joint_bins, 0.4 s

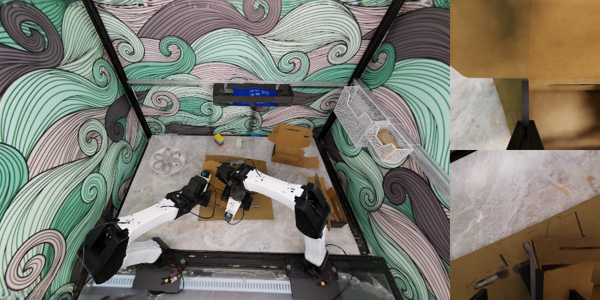R joints 54 112 92 -68 -1 -105, 222 4 95, 2 4 -100, 36 93 5, 83. L joints -34 70 34 -14 -10 -11, 277 148 89, 63 -22 -75, -33 -94 -1, 6. Camera -139 30 882, 65 4 -76, 5 -100 -1

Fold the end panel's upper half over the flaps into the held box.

129 134 124 139 128 128 188 129 128 128 128 129 129 3
